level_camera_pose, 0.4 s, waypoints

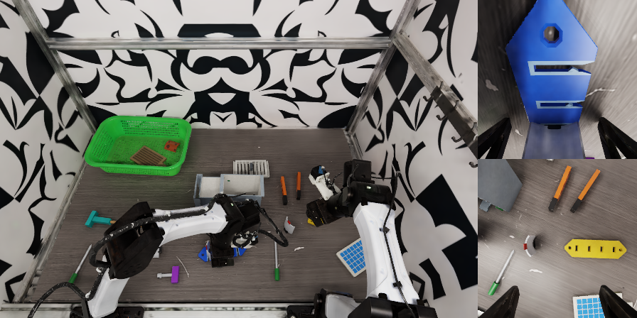R 248 709 371, -18 91 38, 90 0 43, 77. L -59 869 300, -18 98 -3, 16 0 -99, 87. Camera 884, 1 79 62, 100 -1 0
R562677343482591538590500543077 L485717325482598497516500401087

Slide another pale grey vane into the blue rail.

R559679343480592534586500550078 L485711325482598497516500401088
